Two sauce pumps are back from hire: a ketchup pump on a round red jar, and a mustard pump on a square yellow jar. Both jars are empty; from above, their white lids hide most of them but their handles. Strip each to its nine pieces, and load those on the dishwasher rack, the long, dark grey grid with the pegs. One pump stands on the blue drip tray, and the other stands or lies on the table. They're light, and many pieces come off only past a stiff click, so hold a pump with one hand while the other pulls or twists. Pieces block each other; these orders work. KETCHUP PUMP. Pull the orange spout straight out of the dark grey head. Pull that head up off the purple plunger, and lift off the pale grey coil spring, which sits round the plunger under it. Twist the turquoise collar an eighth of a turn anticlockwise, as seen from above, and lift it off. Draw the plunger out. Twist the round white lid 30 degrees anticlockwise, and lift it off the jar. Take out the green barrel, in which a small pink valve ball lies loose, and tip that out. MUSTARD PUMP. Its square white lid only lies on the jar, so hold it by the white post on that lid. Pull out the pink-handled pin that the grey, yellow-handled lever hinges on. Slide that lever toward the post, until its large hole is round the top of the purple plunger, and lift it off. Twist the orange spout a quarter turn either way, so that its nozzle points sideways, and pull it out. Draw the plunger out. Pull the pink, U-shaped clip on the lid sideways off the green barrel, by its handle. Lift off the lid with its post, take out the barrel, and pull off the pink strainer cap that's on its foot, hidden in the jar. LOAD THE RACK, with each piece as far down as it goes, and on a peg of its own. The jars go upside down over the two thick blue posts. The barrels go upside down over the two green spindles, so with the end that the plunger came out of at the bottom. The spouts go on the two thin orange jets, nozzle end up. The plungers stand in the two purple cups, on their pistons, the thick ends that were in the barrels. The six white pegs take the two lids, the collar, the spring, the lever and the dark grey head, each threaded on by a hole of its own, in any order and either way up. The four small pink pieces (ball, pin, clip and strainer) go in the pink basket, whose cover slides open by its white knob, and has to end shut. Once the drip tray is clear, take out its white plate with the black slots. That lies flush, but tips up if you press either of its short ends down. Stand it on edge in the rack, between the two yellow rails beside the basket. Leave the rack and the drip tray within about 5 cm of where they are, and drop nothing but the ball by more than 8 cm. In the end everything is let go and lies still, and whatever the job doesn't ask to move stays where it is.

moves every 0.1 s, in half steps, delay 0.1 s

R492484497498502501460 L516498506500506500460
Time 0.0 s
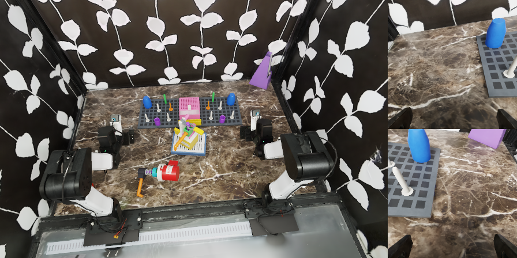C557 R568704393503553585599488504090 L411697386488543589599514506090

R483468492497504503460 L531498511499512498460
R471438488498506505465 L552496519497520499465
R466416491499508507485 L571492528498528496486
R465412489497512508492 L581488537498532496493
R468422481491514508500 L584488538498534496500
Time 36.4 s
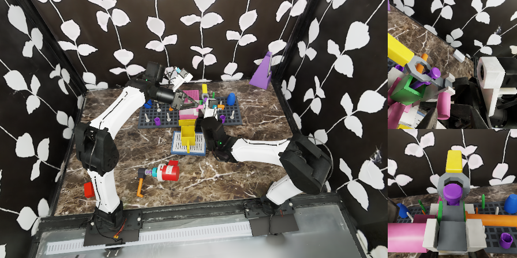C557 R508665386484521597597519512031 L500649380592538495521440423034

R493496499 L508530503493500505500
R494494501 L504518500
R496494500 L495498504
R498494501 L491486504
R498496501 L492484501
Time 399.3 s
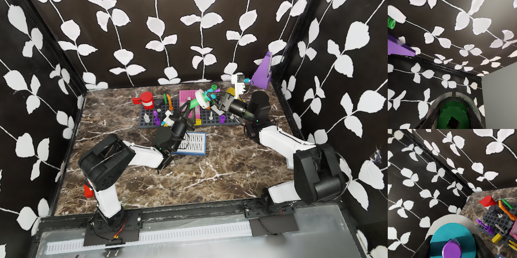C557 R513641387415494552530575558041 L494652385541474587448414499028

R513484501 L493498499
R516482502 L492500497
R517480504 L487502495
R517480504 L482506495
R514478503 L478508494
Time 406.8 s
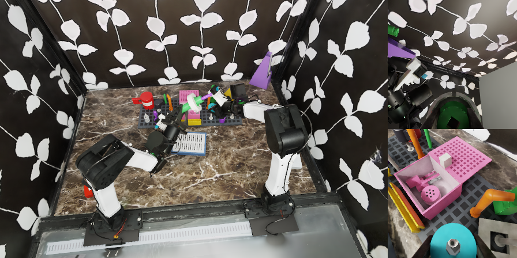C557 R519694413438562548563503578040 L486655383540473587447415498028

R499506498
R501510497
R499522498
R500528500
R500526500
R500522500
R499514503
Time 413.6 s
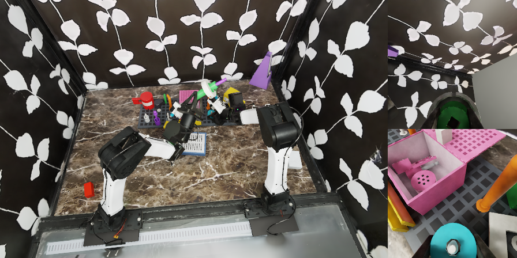C557 R518707413437561548563502578040 L502647394535461585442420487028

R500494500500500500511 L526478515505498496490
R503494503 L516484506
R508486499 L509488501
R513476494 L506488499
R526454484 L506486499
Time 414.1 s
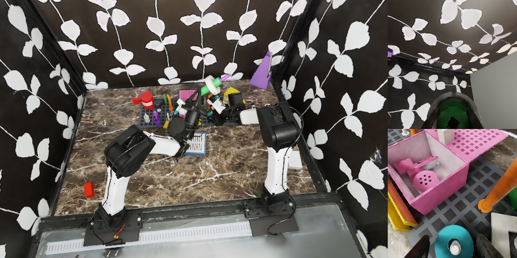C557 R518707413437561547562503578052 L505645397534459585441421485028

R535432476 L508486499
R539408474502502506500 L506486499
R535388481506502513500 L506490498
R519392489511500515500 L502496499
R512390488507502521500
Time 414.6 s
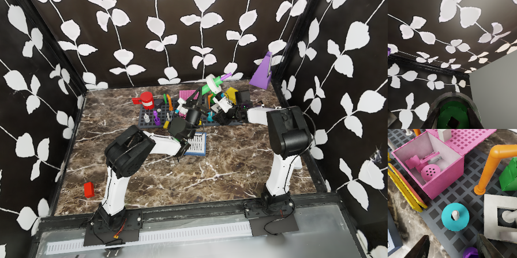C557 R524701407439565545565509576052 L506644397534458584440421485028

R510388487502504525500
R510380487501506528500
R511368491503508532500
R508358494503508533500
R507354497504508535500
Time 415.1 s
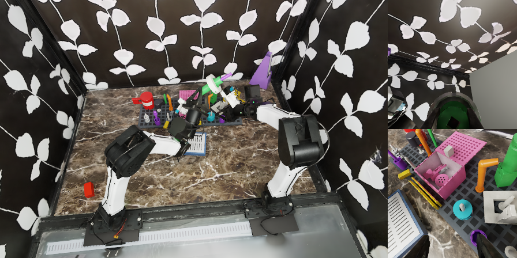C557 R529688402434562543567523570052 L506644397534458584441421485028

R509350496506508534500
R510352493506508534500
R509354492506508534500
R509352490506508534500
R510352487504508535500
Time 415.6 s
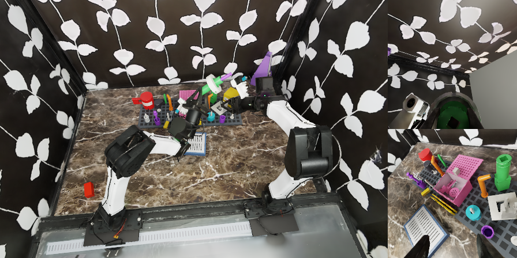C557 R532670399428553544568541561052 L506644397534458584440421485028

R512352486505508533500
R513352484505508533486
R512352482505508533486
R511354480505508533492
R511360480506506530500
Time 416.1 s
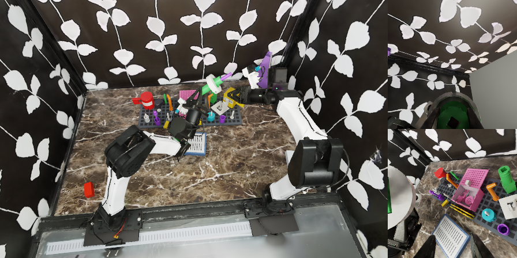C557 R536651396423543547563561548038 L506644397534458584440421485028

R510372483509506527500
R508384483511504521500
R506396484514502518500
R505402487517502514500
R503412488520500511500
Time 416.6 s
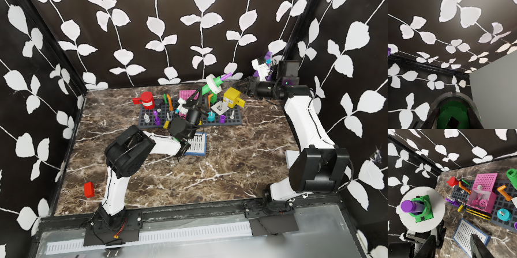C557 R538638394420536549557573538038 L506644397534458584440421485028

R502414488521500508500
R502416490523500508500
R502416490524500505500
R504416489526500504500
R504416489526500504500
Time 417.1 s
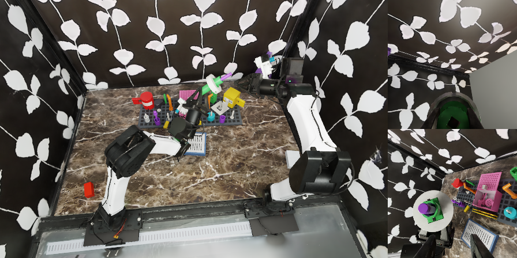C557 R539634393420534549553578534038 L506644397534458584440421485028

R504420489526500504500
R502428490528498503500
R501432493529498501500
R499434494530498500500
R499436494530498498500
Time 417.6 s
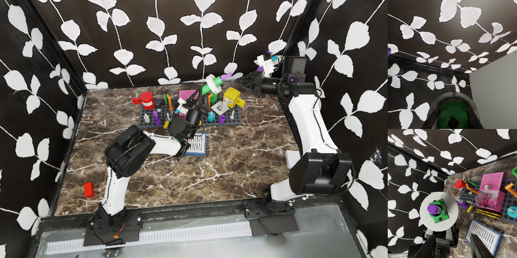C557 R539632392419533549552580532038 L506644397534458584440421485028

R499436494530498498500
R500440496530498498500
R501456502523498499500
R501478506517498499500
R501494508508498499500
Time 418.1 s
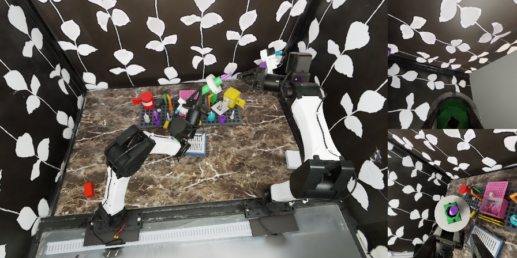C557 R539624391419527552551576540038 L506644397534458584440421485028

R501502506
R502506504
R500508504
R502508504
R502508504
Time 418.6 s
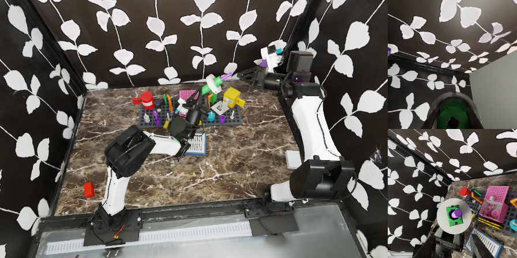C557 R539623391419526552551574543038 L506644397534458584440421485028

R502506504
R501504502
hold
hold
hold
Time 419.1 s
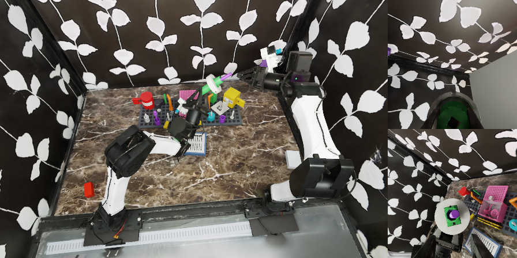C557 R539624392419526552551574543038 L506644397534458584440421485028

R491504504
R481506511498502501500
R469510518
R463514525498506501500
R468516527498508501500
R477518527498508501500
R483520527496508502500
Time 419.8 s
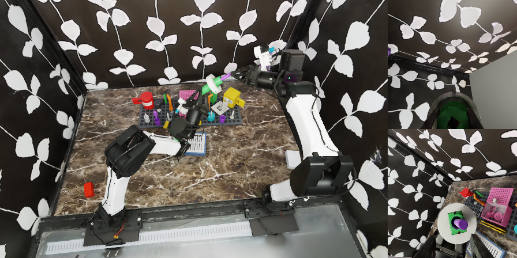C557 R533623394418525552551573545038 L506644397534458584440421485028

R484522524496508502500
R483522521496508502500
R484522518496506502500
R487518516496506502500
R489518516494506501500
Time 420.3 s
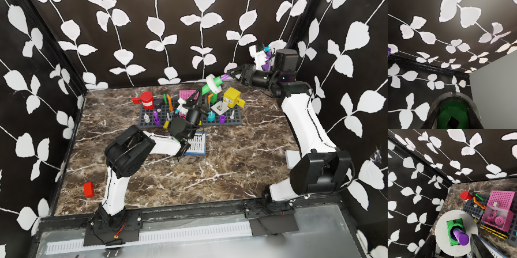C557 R530624397419525553551573545038 L506644397534458584440421485028

R490518513494506501500
R491518510494504501500
R494512507
R496510506
R496510506
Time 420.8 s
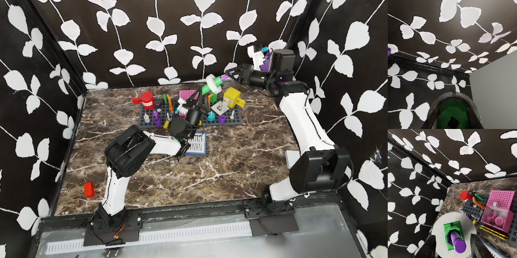C557 R529626398419526553552574543038 L506644397534458584440421485028

R496508506
R498508505
R499510503
R499508503
R500508500
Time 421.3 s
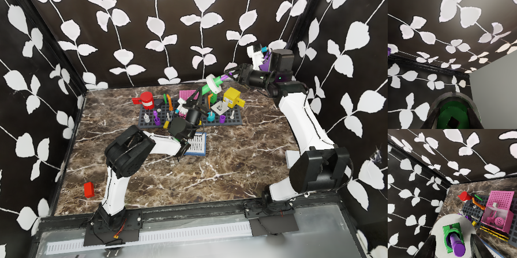C557 R529626399420526554552574542038 L506644397534458584440421485028

hold
hold
hold
hold
hold
R499498498502500499463
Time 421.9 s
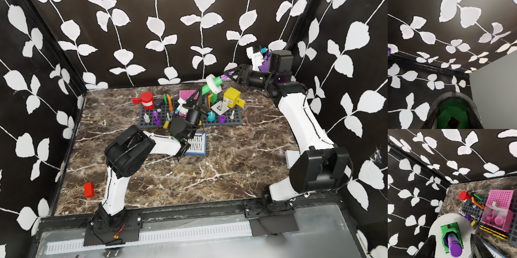C557 R529627399420526554552575541038 L506644397534458584440421485028

R500498500502500499463
R499498498502500499486
R500498500502500499490
R500498500502500499490
R500498500502500499490
R504496500
R509492501499498498490
R512488503
R514484503
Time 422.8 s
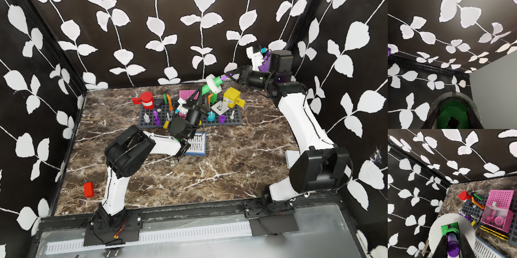C557 R529627399420526554552575541011 L506644397534458584441421485028

R518482501
R518482501
R518484501
R516484502
R518484501
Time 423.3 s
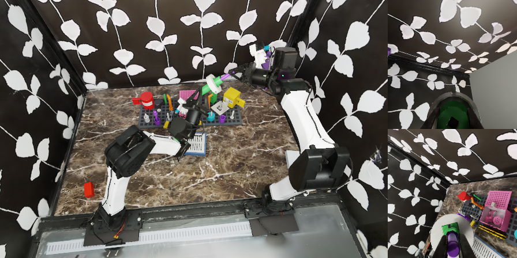C557 R531625399420526554552574541011 L506644397534458584441421485028

R518482501
R520482502
R519482503
R513486501
R515486500
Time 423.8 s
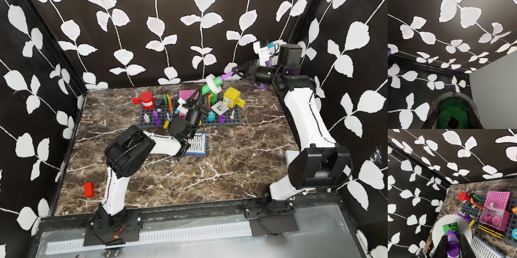C557 R534623400420527554552575541011 L506644397534458584441421485028

R516484502
R520482502
R520482500
R517484499
R512484497
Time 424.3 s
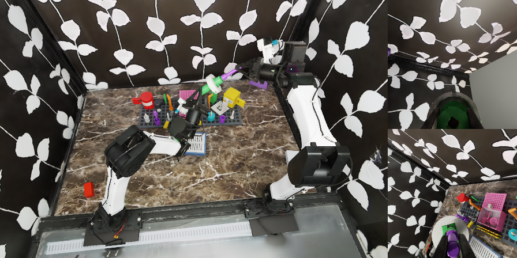C557 R537621400421527555553574541011 L506644397534458584440421485028

R511484495
R509488496
R505490496
R502494495498494501490
R500492496
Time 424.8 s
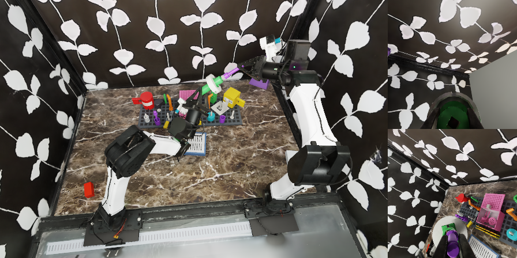C557 R539620401421527555553574541011 L506644397534458584440421485028

R500492496
R502490495
R502492495
R500496496
hold
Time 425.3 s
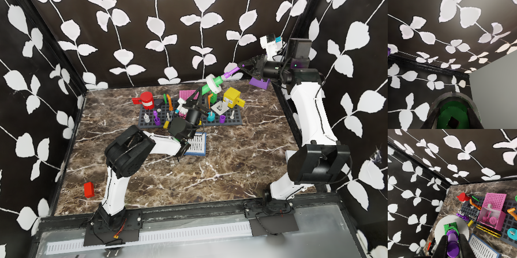C557 R539619400420527553552574542011 L506644397534458584440421485028

hold
hold
hold
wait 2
R506512498499502494490
R511526495499502487490
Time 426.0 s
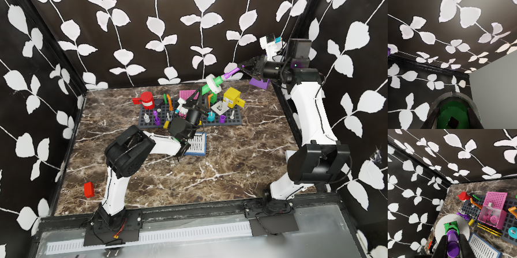C557 R539619400419527552552574542011 L506644397534458584440421485028

R522554491498504475490
R532576488497508467490
R531576487495508467491
R526590489492508462490
R521598489493508457491
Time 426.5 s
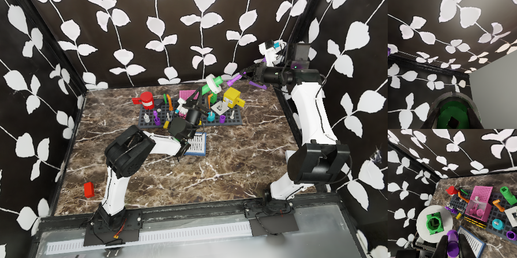C557 R542628399424538553562567541011 L506644397534458584440421485028

R515586489495506463490
R507590495496506460490
R500590500497506458491
R498576501497506462490
R501580506498508460491
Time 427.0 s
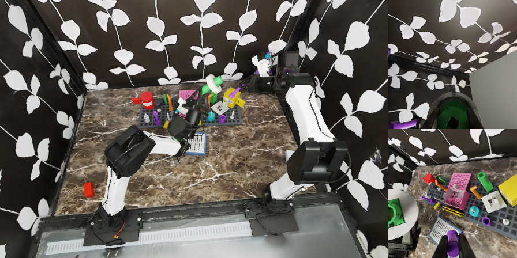C557 R543643399436556553576553537011 L506644397534458584440421485028

R504588514499510457491
R503582512499510461491
R502588519498510460491
R502590525500510459491
R501580523499510463491
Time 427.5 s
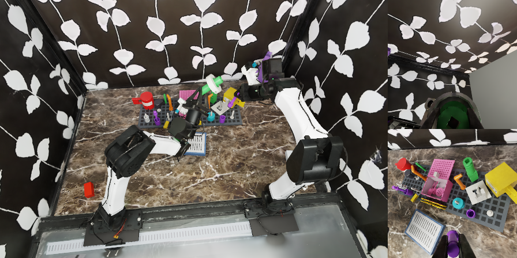C557 R541657400451570552587535534011 L506644397534458584440421485028

R495582528499510463491
R487578536501510462491
R480576539503510462491
R480576539502510464491
R486562539504512468491
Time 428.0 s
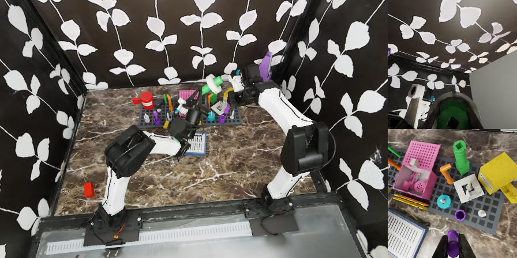C557 R536672404468580550593517533011 L506644397534458584440421485028

R490548537506512473490
R491532534508512477491
R495512528509510485491
R500508524509510492491
R502510519507510495491
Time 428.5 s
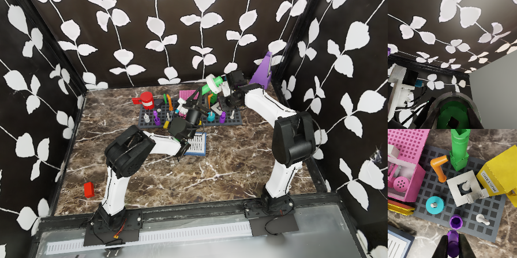C557 R533682408480585549595504532011 L506644397534458584440421485028

R500516515505508496490
R498522512503508497490
R497522508503506497490
R498518505503506497490
R499524503503506497490
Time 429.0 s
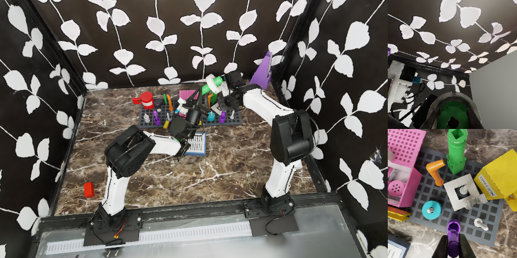C557 R532683410482584551595501531011 L506644397534458584440421485028

R502530499501506497490
R504530498501506497490
R504526498499506498490
R502518499499506498490
R502516499499506498490
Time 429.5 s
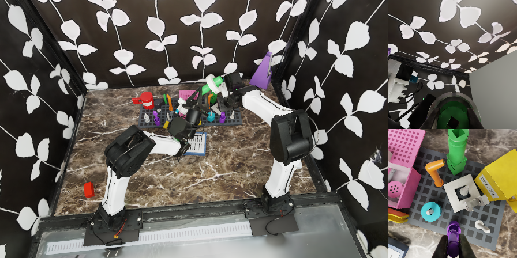C557 R532685410482583552595501531011 L506644397534458584440421485028

R504516498499506498490
R504516498499506498490
R503514497499506498490
R501512497
R500506500
hold
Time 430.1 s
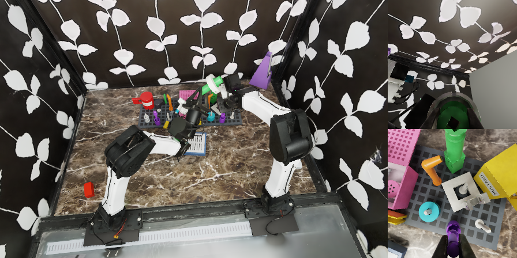C557 R532687410484584552596500529011 L506644397534458584440421485028

hold
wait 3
R501504497
R501506497
R499512498
R500512500
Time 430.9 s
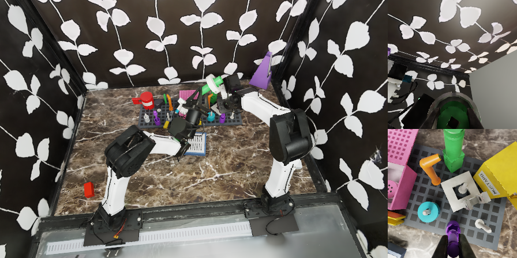C557 R533688410485584552596500528011 L506644397534458584440421485028

R499510503500500500490
R499512503
R499514503498500501490
R499510503
R499510503
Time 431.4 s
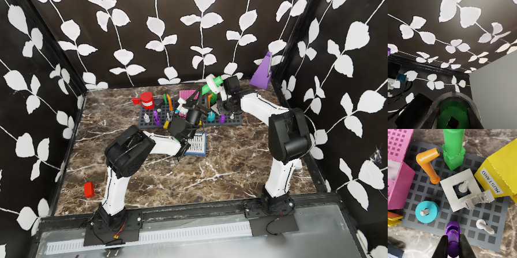C557 R533690410485584552596500528011 L506644397534458584440421485028

R498512501
R498512501
R498512501
R499512498
R498510496503500501490
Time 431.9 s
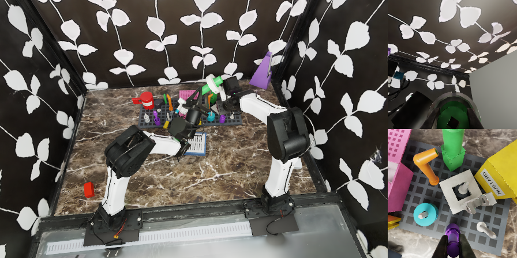C557 R532692411485584552596500528011 L506644397534458584440421485028

R499510494509500505490
R501510491516500506490
R500500500500500500490
R500500500500500500490
hold
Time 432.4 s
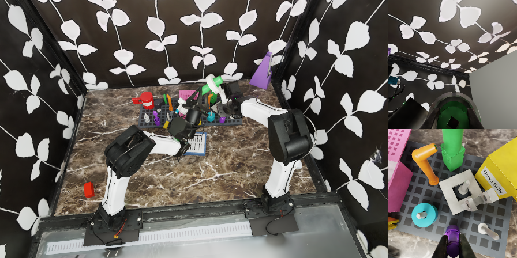C557 R533694410484581556596500528011 L506644397534458584440421485028

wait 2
R500492500
R500486500
R500474500
R500462500
R500448500
R500436500
R500432500
R500428504
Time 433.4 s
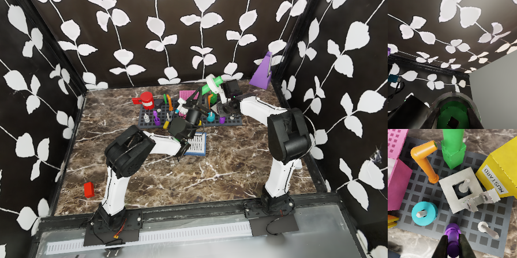C557 R533694409485584552596500528011 L506644397534458584440421485028

R500428511510500502490
R500428515512500503490
R501428517514500503490
R499428518514500503490
R499428518514500503490
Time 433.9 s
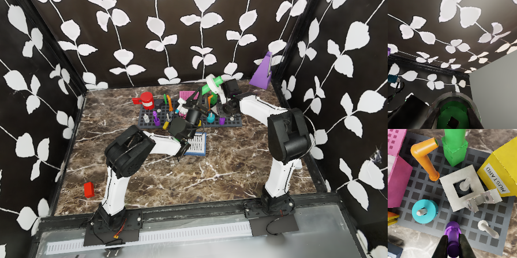C557 R532694408485586550596501528011 L506644397534458584440421485028

R499428518514500503490
R499434518515500504490
R500460515512500503490
R503502503
R505528496495500498490
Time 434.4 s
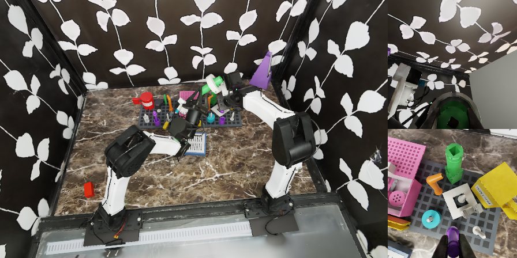C557 R532681410483580557596501528011 L506644397534458584440421485028

R502530495492498497490
R501530493492498497490
R502530495492498497490
R501526493495500498490
R500518496
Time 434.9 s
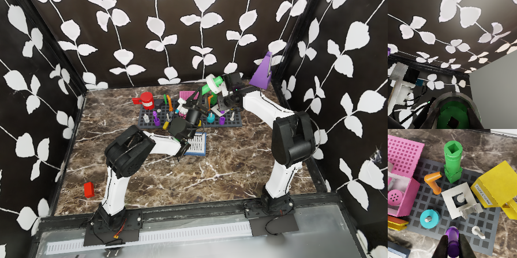C557 R532683410484581556596500528011 L506644397534458584440421485028

R499508498
R497498503
R496496502
hold
hold
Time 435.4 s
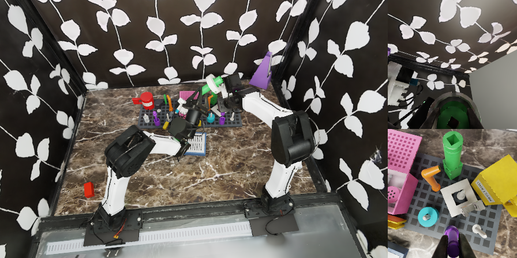C557 R532685410484582555596500528011 L506644397534458584440421485028

hold
R499500498
R501502497498500501490
R501506493496502500490
R500512489493502499490
R499512487493502499490
R502516484491502499490
R500518480490502498490
R500520480490502498490
R500520480490502498490
R500520480488502498490
R500518480490502498490
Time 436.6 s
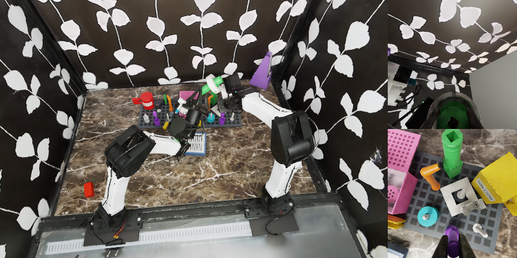C557 R533686410485582555596500527011 L506644397534458584440421485028

R501516482490502498490
R499512483493502499490
R500512485493502499490
R500512485493500499490
R501510487493500499490
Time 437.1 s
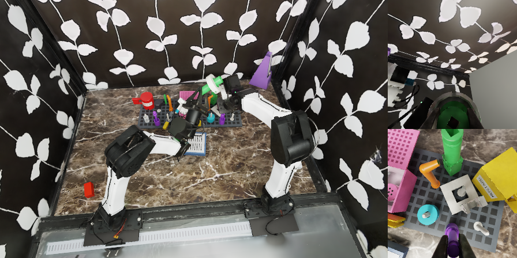C557 R532687409485583553596500526011 L506644397534458584440421485028

R502506490
R501504493
hold
hold
hold
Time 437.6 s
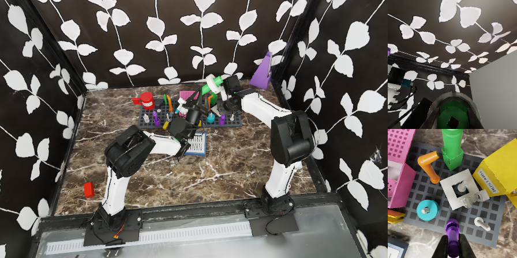C557 R533688407486585551597500526011 L506644397534458584440421485028

hold
R498502501
R498504501
R498510501
R497512503
R496514506
R493512509
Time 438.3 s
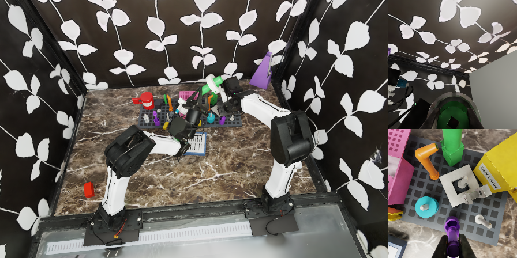C557 R533690406487586549597500526011 L506644397534458584440421485028

R492510512
R494512511
R496514511
R496514511
R499516507503500501490
